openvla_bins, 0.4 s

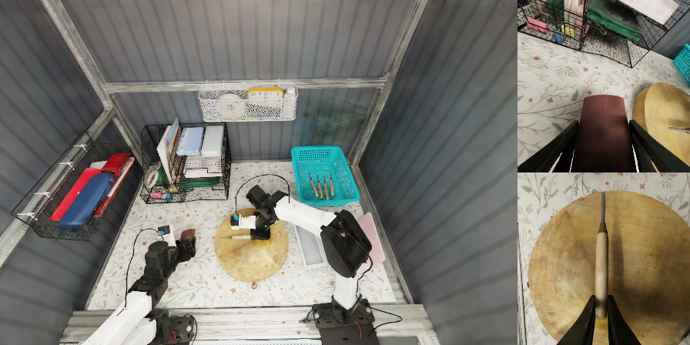R -20 250 856, -36 67 65, 2 -69 72, 13. L -290 270 856, 11 -30 95, 94 -29 -20, 66. Camera 899, -3 -65 -76

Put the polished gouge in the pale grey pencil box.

169 139 112 148 176 160 0 128 128 128 128 128 128 142
